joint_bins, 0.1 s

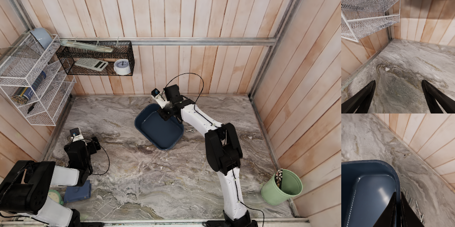R joints 27 125 105 -26 -5 -20, 517 -28 136, 57 39 -73, 70 -70 16, 5. L joints -2 91 18 52 -23 -7, 372 349 92, 88 34 -32, 36 -93 -1, 86. Camera -123 -61 883, 64 -1 -77, -1 -100 0

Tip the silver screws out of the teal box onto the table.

128 129 125 131 124 133 0 128 128 128 128 128 128 255
